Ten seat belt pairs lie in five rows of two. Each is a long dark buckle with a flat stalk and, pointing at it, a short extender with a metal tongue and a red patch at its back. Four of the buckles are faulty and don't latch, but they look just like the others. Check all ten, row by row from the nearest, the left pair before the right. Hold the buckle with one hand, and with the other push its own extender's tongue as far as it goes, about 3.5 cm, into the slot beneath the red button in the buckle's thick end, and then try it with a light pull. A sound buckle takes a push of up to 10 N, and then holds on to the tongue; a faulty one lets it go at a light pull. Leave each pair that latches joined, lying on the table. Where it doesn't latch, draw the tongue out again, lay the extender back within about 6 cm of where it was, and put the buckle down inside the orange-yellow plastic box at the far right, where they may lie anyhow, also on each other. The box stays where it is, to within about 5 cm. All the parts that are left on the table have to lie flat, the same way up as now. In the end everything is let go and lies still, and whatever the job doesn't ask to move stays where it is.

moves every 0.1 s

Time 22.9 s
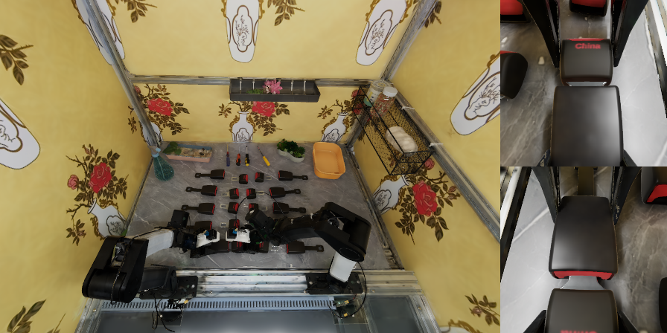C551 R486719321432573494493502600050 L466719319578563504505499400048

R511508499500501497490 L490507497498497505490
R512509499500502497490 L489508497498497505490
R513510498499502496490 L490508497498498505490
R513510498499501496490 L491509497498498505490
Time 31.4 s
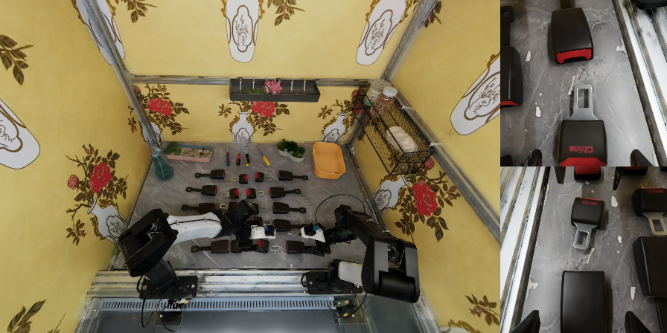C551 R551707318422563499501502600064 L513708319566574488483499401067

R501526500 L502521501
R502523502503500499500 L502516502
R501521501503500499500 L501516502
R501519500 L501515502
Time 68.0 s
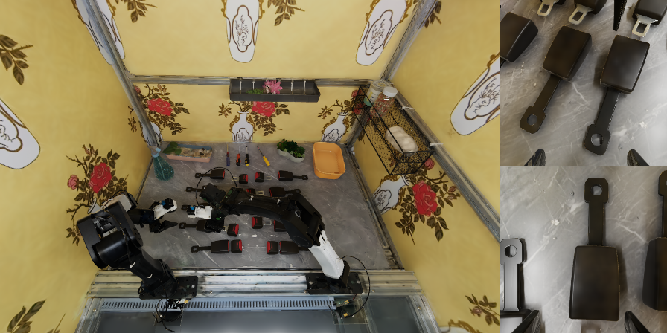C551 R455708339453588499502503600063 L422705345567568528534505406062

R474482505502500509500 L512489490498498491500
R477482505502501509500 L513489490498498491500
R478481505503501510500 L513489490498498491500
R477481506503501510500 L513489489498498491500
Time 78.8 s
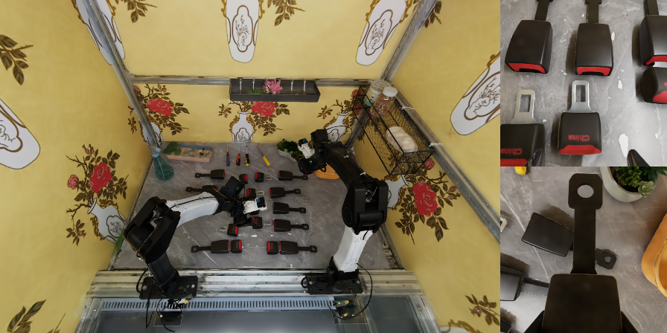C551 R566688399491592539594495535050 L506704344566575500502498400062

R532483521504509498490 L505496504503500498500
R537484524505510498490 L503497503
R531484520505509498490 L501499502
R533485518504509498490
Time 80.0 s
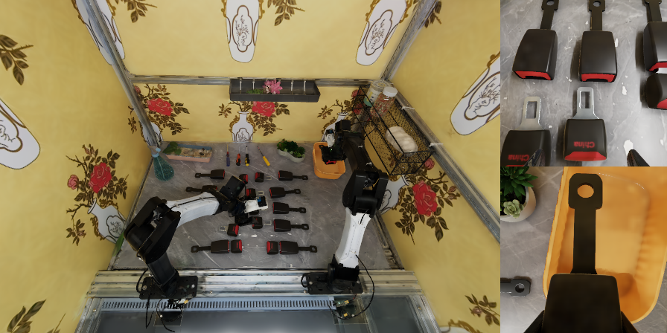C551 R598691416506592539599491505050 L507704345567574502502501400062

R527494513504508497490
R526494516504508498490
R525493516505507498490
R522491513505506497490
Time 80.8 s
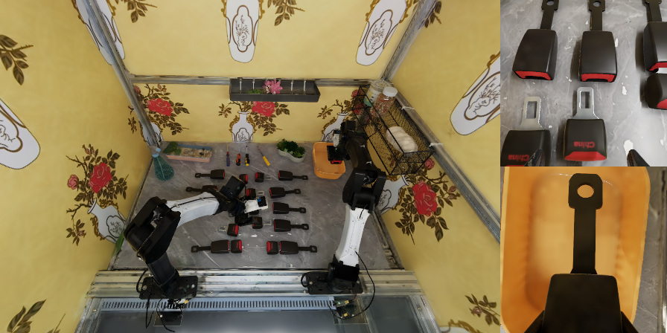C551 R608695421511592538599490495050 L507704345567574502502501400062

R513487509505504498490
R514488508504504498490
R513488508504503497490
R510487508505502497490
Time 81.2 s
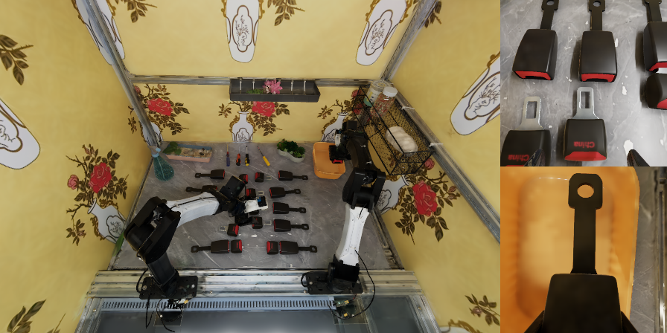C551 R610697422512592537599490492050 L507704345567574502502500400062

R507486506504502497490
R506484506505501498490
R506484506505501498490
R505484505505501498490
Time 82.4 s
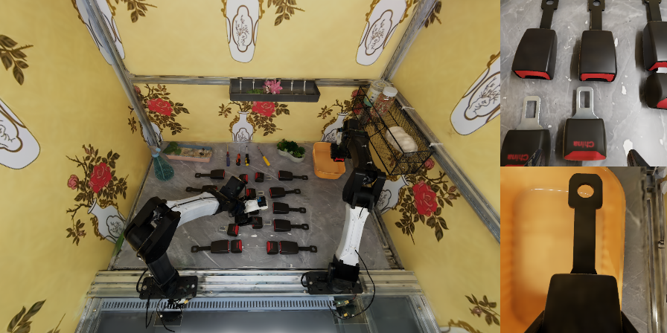C551 R612695424515590540599488490050 L507704345567574502502500400062

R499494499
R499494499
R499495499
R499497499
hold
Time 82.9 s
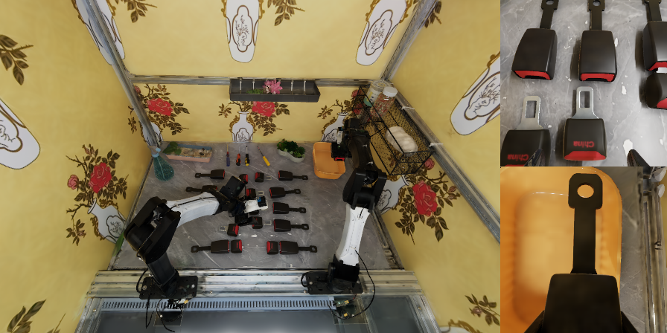C551 R612693424515590541599488490050 L507704345567574502502500400062

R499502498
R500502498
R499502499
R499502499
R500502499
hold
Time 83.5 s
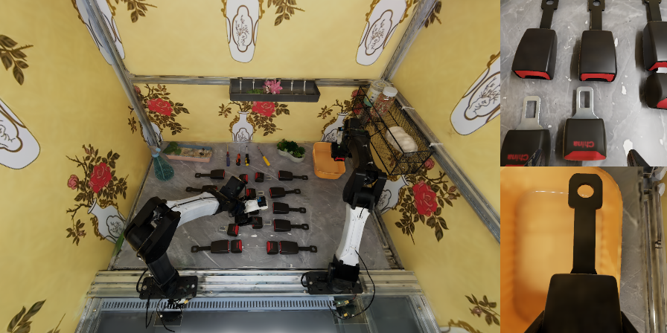C551 R612693423515590541599488490050 L507704345567574502502500400062

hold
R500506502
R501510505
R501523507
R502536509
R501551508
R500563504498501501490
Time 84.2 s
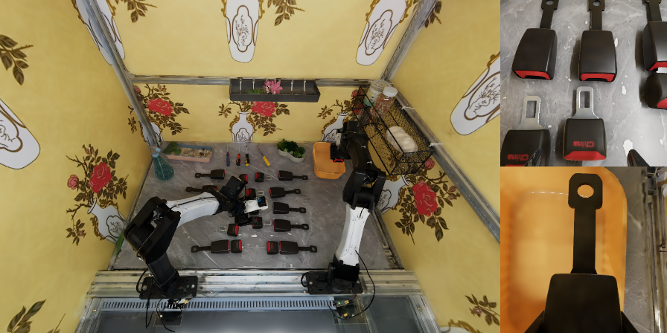C551 R612699424515590541599488490050 L507704345567574502502500400062

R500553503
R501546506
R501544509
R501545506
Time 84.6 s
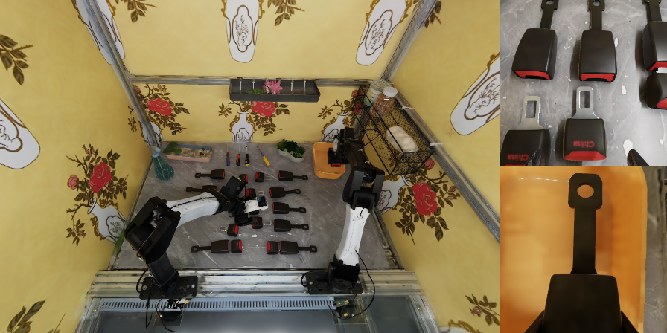C551 R612707425515589542599488490050 L507704345567574502502500400062

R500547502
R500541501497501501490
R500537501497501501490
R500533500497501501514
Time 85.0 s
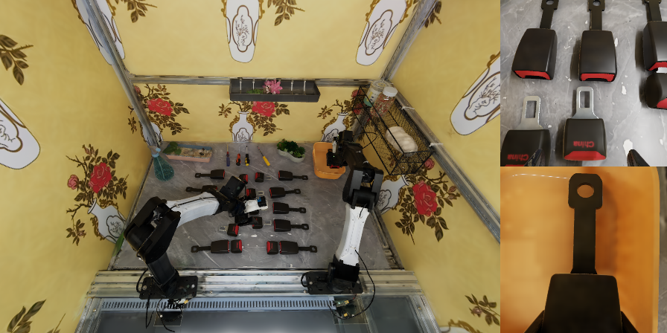C551 R613710426515589544599488489050 L507704345567574502502500400062

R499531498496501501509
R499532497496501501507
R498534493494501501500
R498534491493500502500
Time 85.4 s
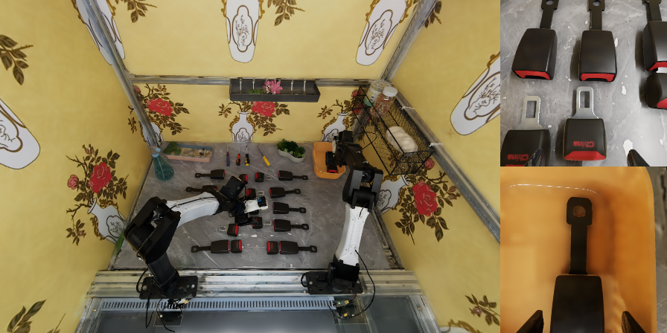C551 R613712427516588545599488488059 L507704345567574502502500400062

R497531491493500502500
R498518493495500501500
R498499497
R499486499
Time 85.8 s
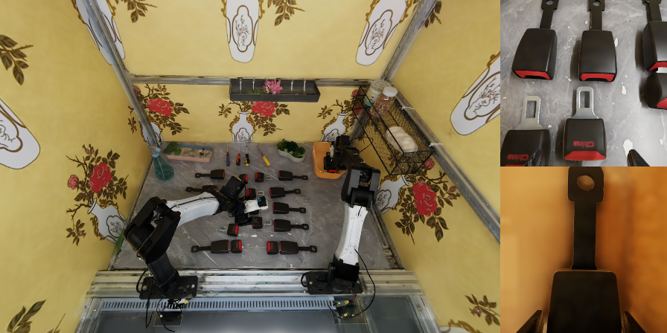C551 R613719425515590541599488489058 L507704345567574502502500400062

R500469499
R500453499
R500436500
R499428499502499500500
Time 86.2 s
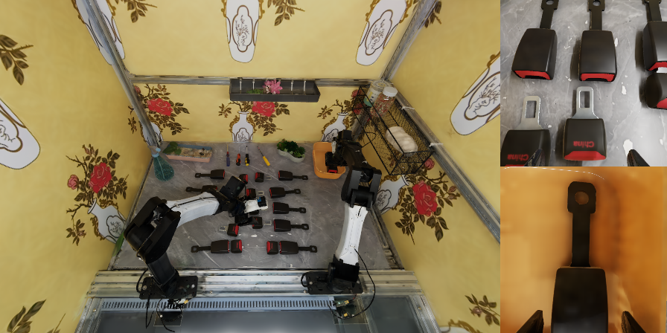C551 R613709426515590540599489489058 L507704345567574502502500400062

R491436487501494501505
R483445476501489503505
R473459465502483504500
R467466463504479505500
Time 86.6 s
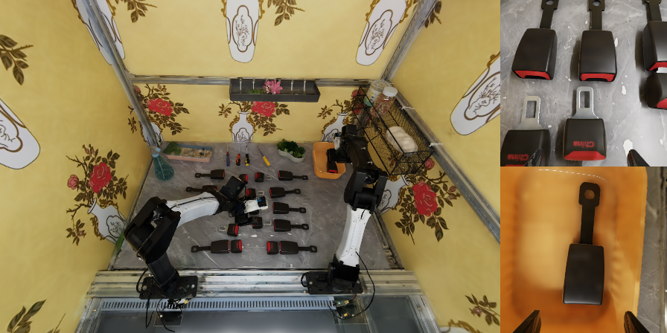C551 R610700421512591539599490494062 L507704345567574502502500400062

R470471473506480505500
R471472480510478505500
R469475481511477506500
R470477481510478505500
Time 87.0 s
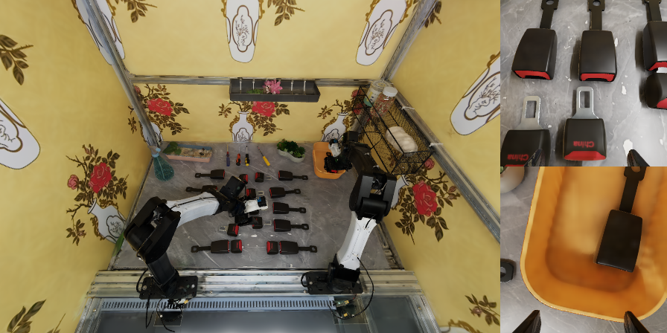C551 R601699408498592540599497513062 L507704345567574502502500400062

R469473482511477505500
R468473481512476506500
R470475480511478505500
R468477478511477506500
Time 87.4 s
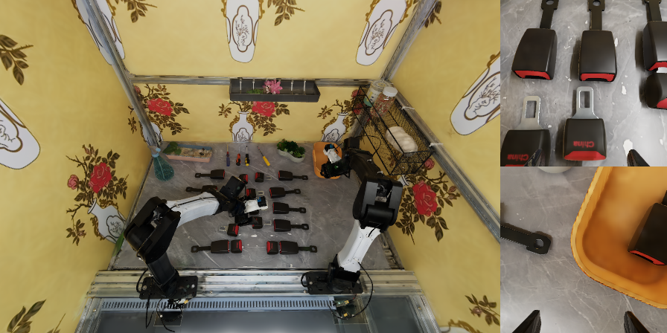C551 R593698400485590542595501531062 L507704345567574502502500400062

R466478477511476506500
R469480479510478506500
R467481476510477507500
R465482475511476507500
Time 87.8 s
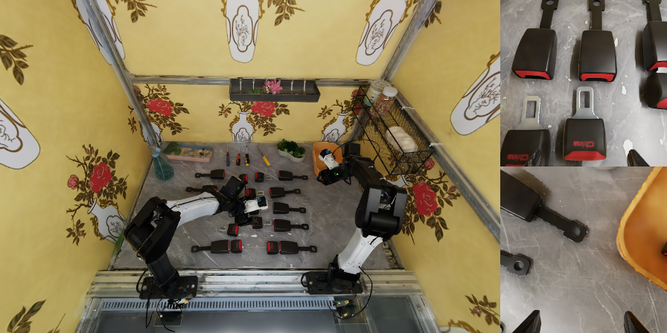C551 R586697391473587542588505547062 L507704345567574502502500400062

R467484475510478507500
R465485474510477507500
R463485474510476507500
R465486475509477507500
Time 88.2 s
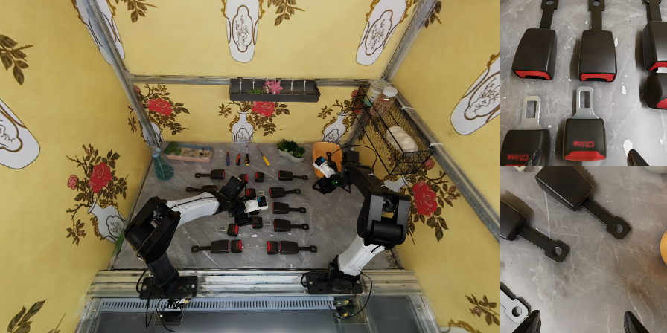C551 R578698382462584539578507562062 L507704345567574502502500400062

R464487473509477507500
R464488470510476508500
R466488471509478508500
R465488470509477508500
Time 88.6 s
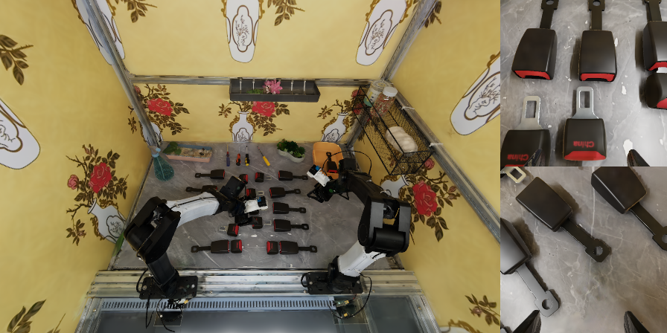C551 R570700374451580534565508576062 L507704345567574502502500400062

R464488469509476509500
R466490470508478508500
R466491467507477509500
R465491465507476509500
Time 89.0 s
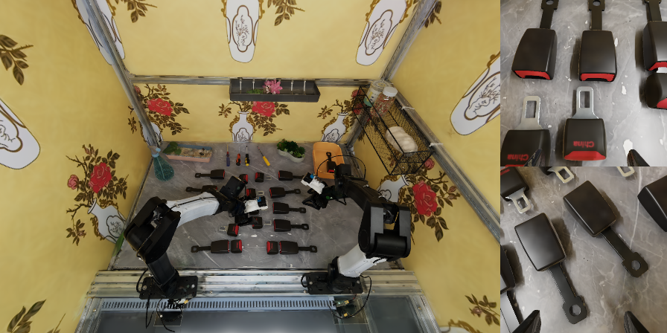C551 R562701366442577527549507587062 L507704345567574502502500400062

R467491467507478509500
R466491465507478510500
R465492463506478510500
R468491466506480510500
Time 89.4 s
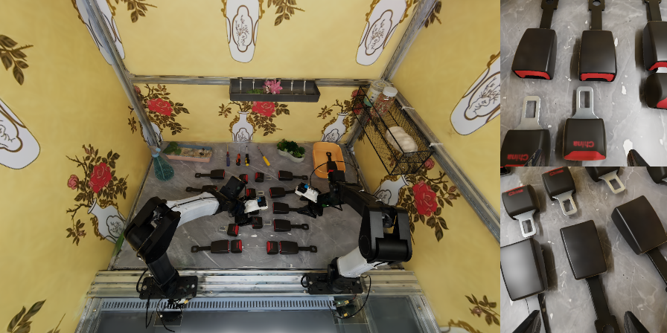C551 R553703357434573517531506595062 L507704345567574502502500400062

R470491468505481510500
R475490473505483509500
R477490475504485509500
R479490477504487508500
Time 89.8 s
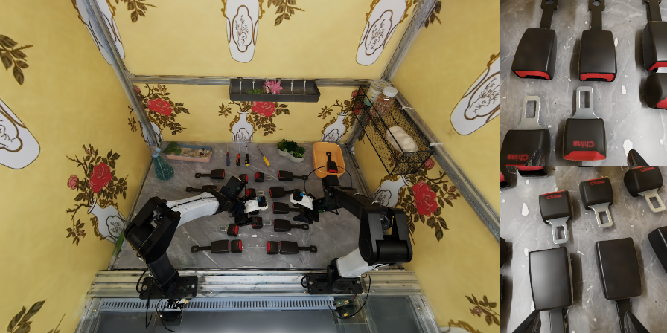C551 R547704350429570509516504599062 L507704345567574502502500400062

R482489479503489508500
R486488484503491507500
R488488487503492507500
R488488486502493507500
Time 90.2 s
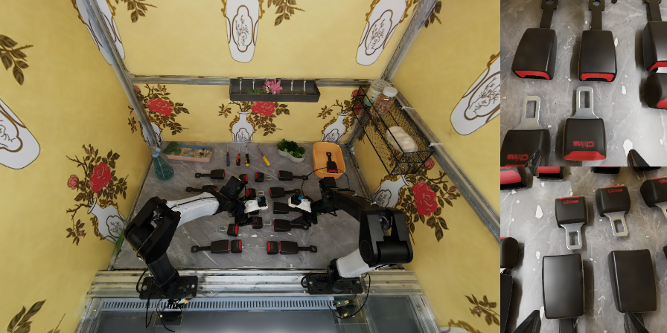C551 R544704347427569506510502600063 L507704345567574502502500400062

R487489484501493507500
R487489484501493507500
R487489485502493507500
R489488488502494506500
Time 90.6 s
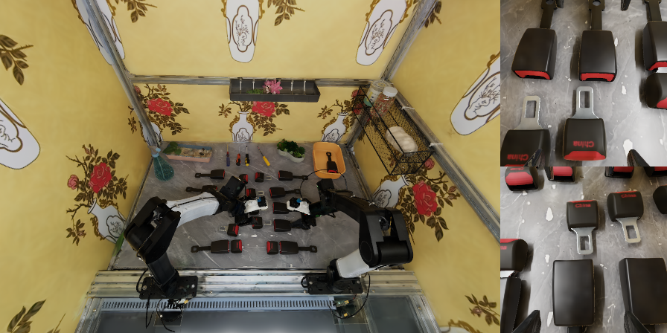C551 R542705344426568502505502600063 L507704345567574502502500400062

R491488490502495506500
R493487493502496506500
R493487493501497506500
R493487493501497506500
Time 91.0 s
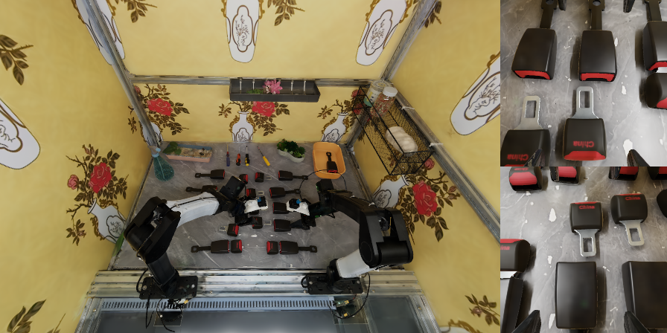C551 R542705344426567502504501600063 L507704345567574502502500400062

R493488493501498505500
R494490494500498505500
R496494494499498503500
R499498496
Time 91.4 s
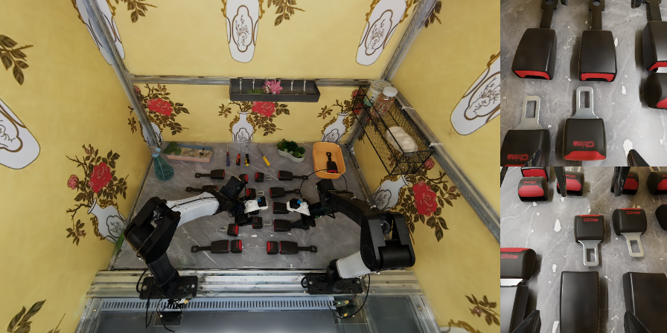C551 R540702343423564501502500600063 L507704345567574502502500400062

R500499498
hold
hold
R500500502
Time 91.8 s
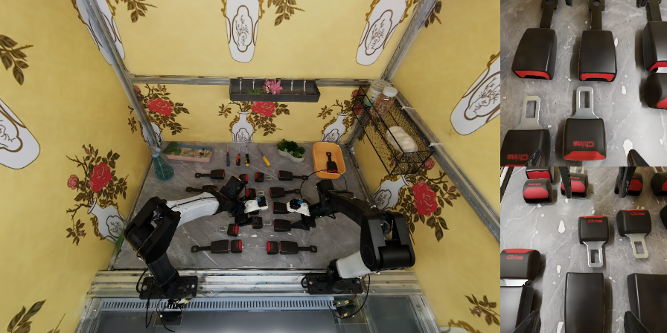C551 R540702342423563500501501600063 L507704345567574502502500400062

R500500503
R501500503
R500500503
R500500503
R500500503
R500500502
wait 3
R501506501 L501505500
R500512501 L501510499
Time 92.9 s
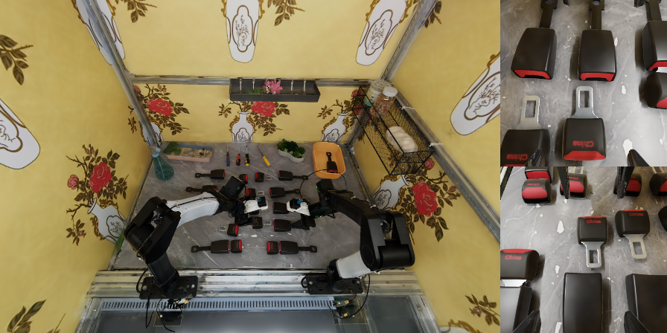C551 R540702342423563500501501600063 L507704345567574502502500400062

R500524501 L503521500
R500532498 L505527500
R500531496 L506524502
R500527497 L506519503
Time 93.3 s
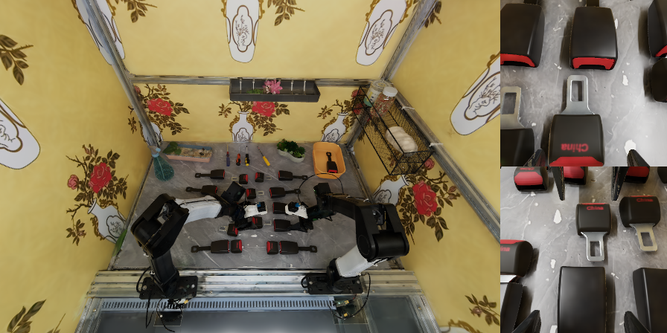C551 R540710343423563499500502600063 L506713343565576499502498400062

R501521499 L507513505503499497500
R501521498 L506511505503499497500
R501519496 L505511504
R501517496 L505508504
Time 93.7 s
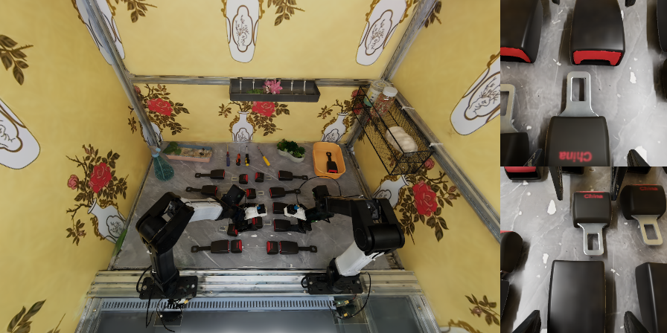C551 R540715343423563500500500600063 L507717344566575500502499400062

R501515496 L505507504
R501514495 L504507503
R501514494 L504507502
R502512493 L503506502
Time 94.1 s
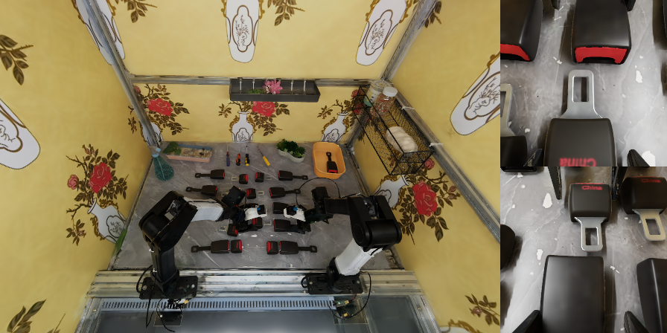C551 R539718344423563501500499600063 L507719344567574501502500400062

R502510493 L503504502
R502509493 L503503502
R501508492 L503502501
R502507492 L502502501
